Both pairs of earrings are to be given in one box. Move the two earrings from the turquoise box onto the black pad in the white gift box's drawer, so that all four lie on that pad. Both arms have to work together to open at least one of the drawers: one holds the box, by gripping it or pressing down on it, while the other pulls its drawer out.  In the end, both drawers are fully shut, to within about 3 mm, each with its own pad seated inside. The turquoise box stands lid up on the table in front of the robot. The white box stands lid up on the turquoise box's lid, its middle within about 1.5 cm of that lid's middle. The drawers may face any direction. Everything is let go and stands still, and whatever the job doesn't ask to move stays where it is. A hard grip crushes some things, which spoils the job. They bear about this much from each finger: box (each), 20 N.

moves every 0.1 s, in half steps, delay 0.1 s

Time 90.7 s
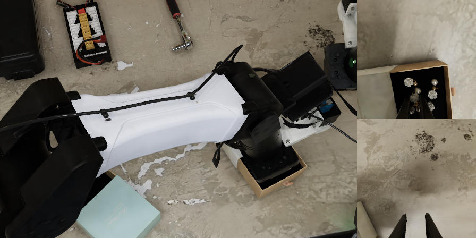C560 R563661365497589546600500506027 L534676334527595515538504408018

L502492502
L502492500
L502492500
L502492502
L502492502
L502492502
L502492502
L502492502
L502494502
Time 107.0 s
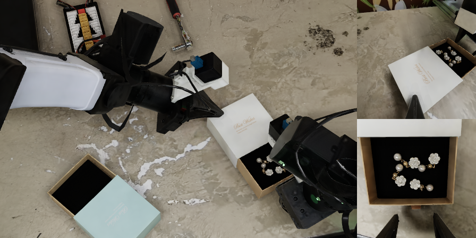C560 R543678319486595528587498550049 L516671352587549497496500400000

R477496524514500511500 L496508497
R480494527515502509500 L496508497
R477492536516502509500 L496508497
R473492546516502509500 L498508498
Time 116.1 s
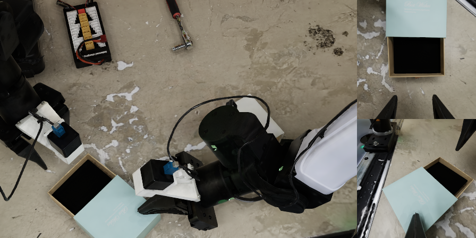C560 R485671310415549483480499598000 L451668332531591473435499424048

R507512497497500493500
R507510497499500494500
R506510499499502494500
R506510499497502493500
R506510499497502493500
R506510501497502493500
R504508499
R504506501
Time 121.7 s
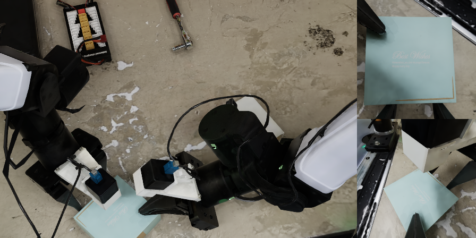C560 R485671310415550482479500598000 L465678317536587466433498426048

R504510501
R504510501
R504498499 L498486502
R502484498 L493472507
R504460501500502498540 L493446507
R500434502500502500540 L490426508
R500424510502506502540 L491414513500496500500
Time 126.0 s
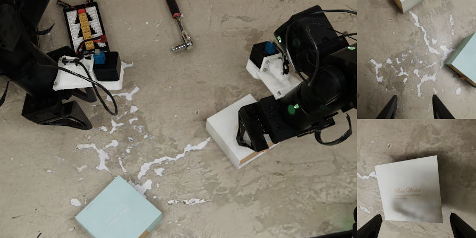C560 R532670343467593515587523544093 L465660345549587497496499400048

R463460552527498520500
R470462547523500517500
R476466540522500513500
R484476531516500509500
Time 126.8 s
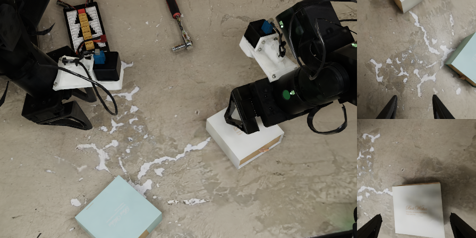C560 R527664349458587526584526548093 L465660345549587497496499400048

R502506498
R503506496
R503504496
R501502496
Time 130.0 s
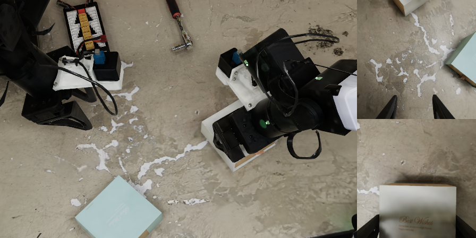C560 R523675346469590530581509558094 L465660345549587497496499400048

R511510508511510486500
R511506508508510489500
R511504508505508493500
R509502506503508495500
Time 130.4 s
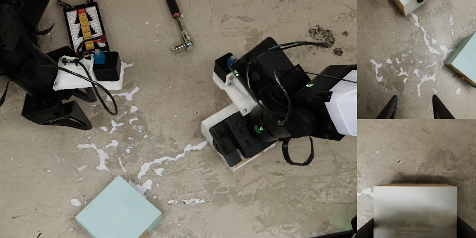C560 R523676346474591533582502558094 L465660345549587497496499400048

R507502504503506496500
R507502504503506496500
R507502504503506496494
R505502503503504496494
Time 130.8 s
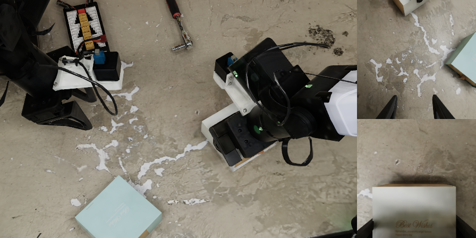C560 R524676347475590535583501556093 L465660345549587497496499400048

R506504501
R504504501
R504504501
R504502501
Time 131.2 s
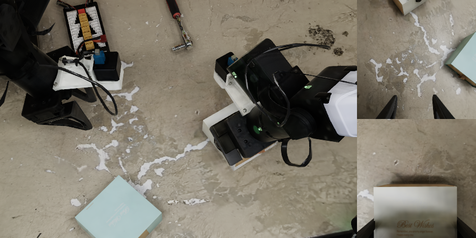C560 R524676347476590535583500556090 L465660345549587497496499400048

R504502501
R504502501
R504502501
R504502501
R504502501
R504502501
R504502501
R504502501
R504502501
R504502501
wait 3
R502488498
R502476498
R502448498
R502424498
R493400496
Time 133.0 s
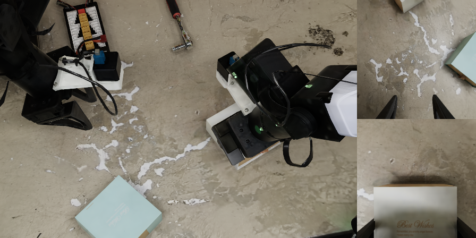C560 R526675347480591536584497554091 L465660345549587497496499400048

R478388498498496510500
R460406476498492512500
R449432451494488511500
R434456430494486511500
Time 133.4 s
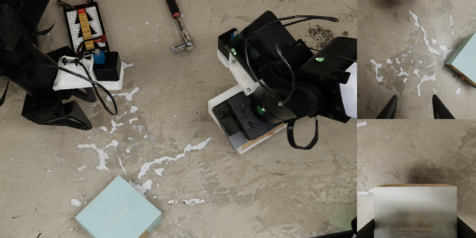C560 R524663347482591538584494555090 L465660345549587497496499400048

R429464427494488511500
R432464442497492514500
R429464445497494516500
R427468445495496515500
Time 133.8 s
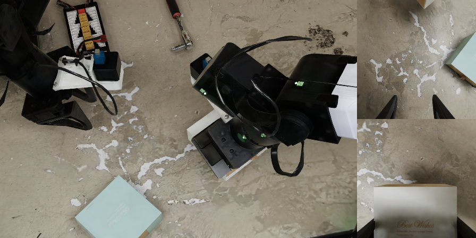C560 R516662336480591535578493562090 L465660345549587497496499400048

R429468445495494515500
R426468442495494515500
R424468440495494515500
R428468443493494515500
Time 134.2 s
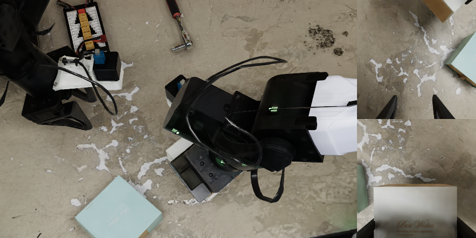C560 R508662327479591535575492566090 L465660345549587497496499400048

R426468440493494515500
R425466438493494515500
R429468439493494513500
R429468437491494513500
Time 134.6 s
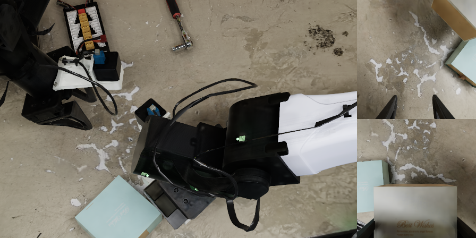C560 R499662319476591534571493570090 L465660345549587497496499400048

R434470442491496513500
R438472443491494513500
R448472453492496511500
R455474458492496511500
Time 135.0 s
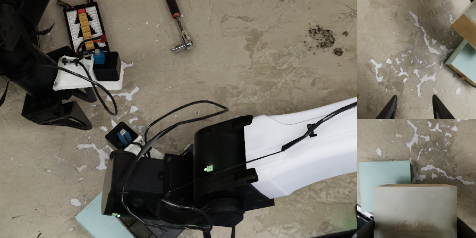C560 R492662311474591534569493572090 L465660345549587497496499400048

R458476465492496511500
R462480466490496510500
R463480468490496510500
R461478470489496512500
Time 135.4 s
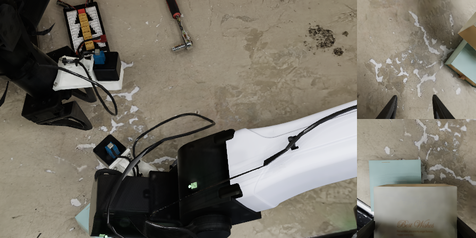C560 R489663308475591534568492573090 L465660345549587497496499400048

R459474469489496512500
R461478472491496513500
R464482475491496513500
R470482478491496513500
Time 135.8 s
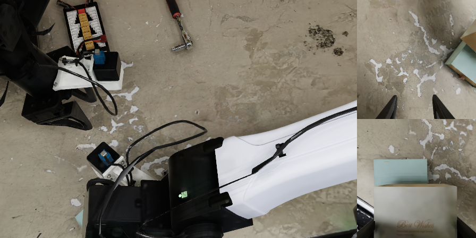C560 R487664306474591533567492574090 L465660345549587497496499400048

R473480480489498512500
R475478481490498510500
R479480482490496510500
R479480482490496508500
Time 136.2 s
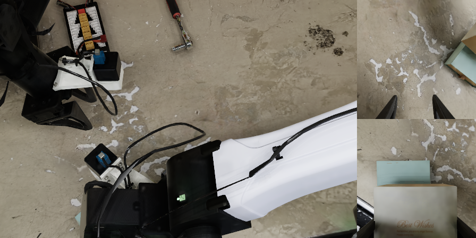C560 R486665306473590533567493573090 L465660345549587497496499400048

R479478482490496510500
R481480482490496508500
R483482484490496508500
R486484487493498507500
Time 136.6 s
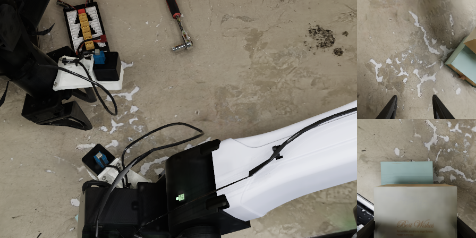C560 R485664305472591532567495574090 L465660345549587497496499400048

R493488493495498503500
R497490495
R500494500
R504496501
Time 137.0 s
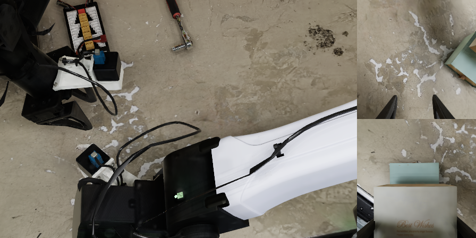C560 R483662304469591529567499575090 L465660345549587497496499400048

R504500501
R504500503
R504502503
R504502503
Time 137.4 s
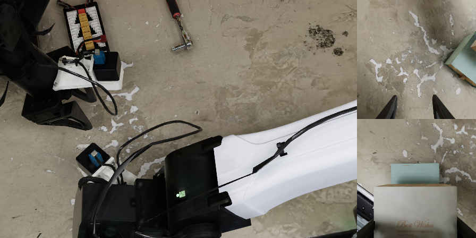C560 R483662303469591528566499575090 L465660345549587497496499400048

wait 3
R497502504
R493502507
R483506515
R473508521
R466514526
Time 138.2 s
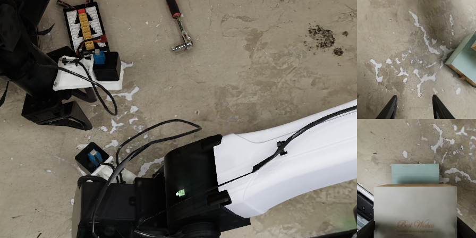C560 R482661304469591529566499575090 L465660345549587497496499400048

R466522526
R470520517
R473520513
R474518509
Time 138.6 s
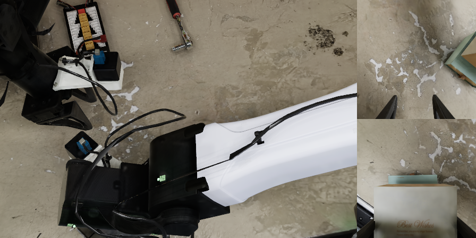C560 R479662308470591529567498574090 L465660345549587497496499400048

R478518508
R483522505
R487526504
R489528502
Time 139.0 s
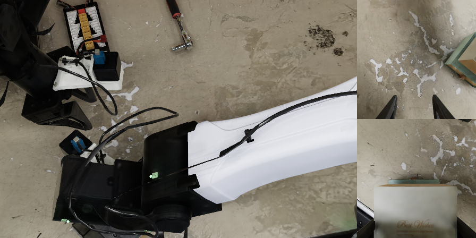C560 R477663309469591529567498575090 L465660345549587497496499400048

R491530502
R496534501
R500534502
R502532502
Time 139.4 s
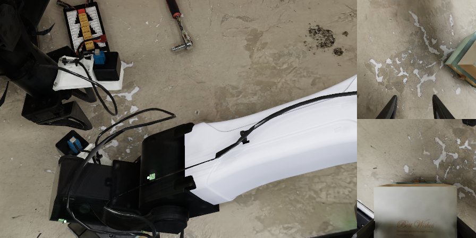C560 R475664309468590529566500575090 L465660345549587497496499400048

R506532501
R508532502
R508532502
R508532502
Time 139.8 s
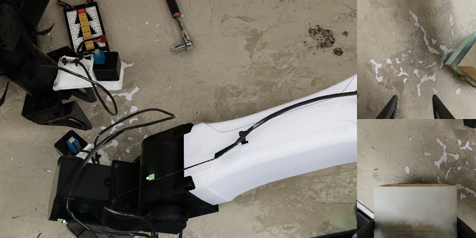C560 R475664309467590529566500575090 L465660345549587497496499400048

R506526501
R504514501
hold
hold
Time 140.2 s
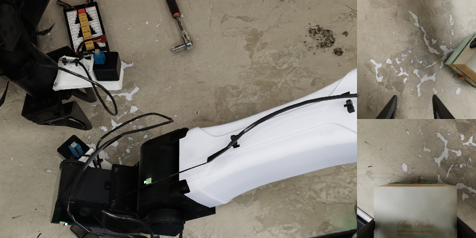C560 R476667309469591529566499575090 L465660345549587497496499400048

R502502500500500500504
hold
hold
hold
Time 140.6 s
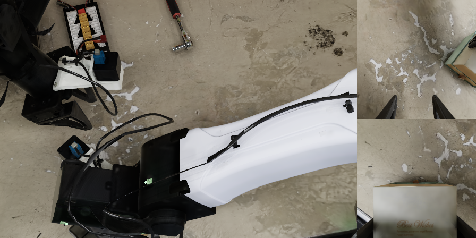C560 R476668309469591529566499575093 L465660345549587497496499400048

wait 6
R500494500
R500488500
R500478500
R500466500
R498448500
R496430499
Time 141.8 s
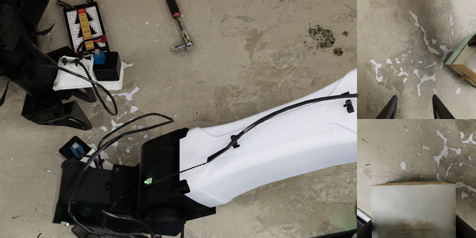C560 R477667309471591528566498575093 L465660345549587497496499400049

R496412501
R498404502
R522422504
R545444509
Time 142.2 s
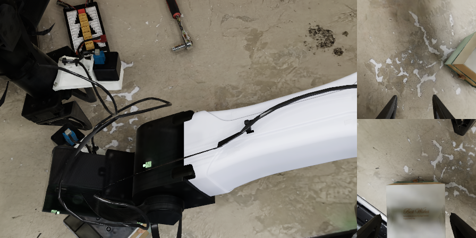C560 R476658309469591528566499575093 L465660345549587497496499400049

R572466516
R588482519
R577492513
R573492512
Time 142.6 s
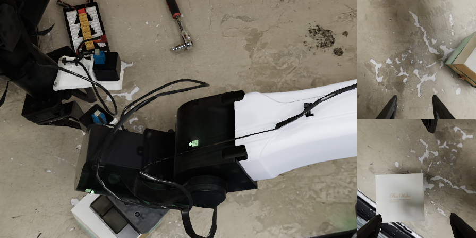C560 R486653312469590529567499574093 L465660345549587497496499400049

R569490512
R567492511
R557490509
R548492505
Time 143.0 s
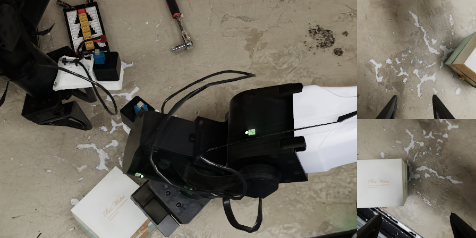C560 R497653315469590529567499574093 L465660345549587497496499400049

R542494504
R536494503
R530494502
R526496501
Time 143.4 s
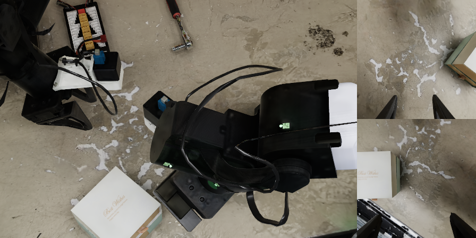C560 R503652316469590529567499574093 L465660345549587497496499400049

R518496500
R516496499
R516494499
R520496500
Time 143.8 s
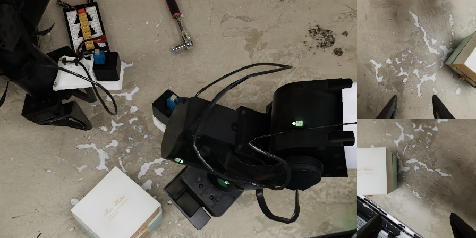C560 R506653317469591529567499575093 L465660345549587497496499400049

R520494500
R515494499
R509496498
R505496497
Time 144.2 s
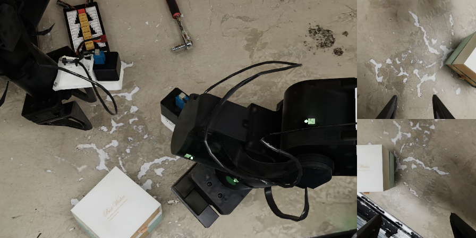C560 R508652317469591529567499575093 L465660345549587497496499400049

R505496497
R505496497
R505496497
R504496499
R502498498
